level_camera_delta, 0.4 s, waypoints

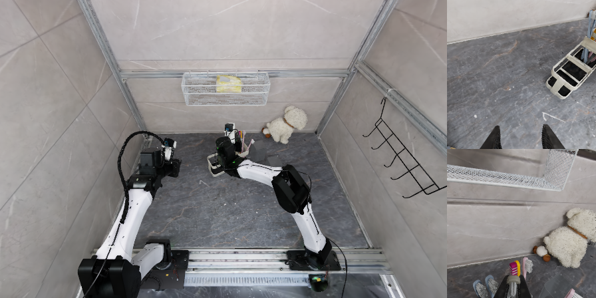R 58 640 643, 34 5 94, 93 -14 -33, 9. L -212 634 472, 21 57 79, 97 1 -26, 33. Camera 877, 0 76 65, 100 1 0

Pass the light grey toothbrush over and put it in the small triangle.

R501525498501501500491 L500500500500500500501
